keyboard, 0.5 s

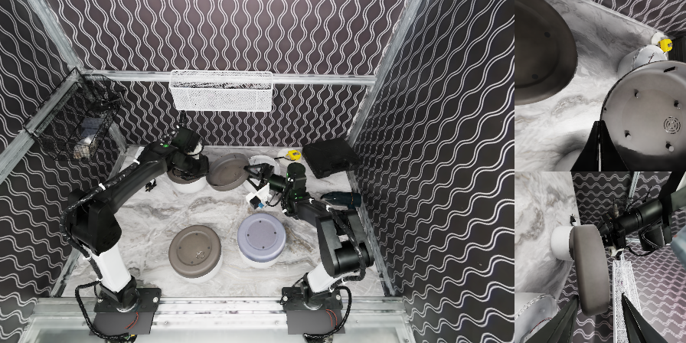R -14 658 517, -91 5 42, -8 -100 -5, 56. L -179 702 549, 30 87 38, 94 -35 5, 2. Camera 885, 2 78 62, 100 -3 0

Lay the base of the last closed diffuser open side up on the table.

R> d26 r10 s14 k1 x1 L> s1 x2
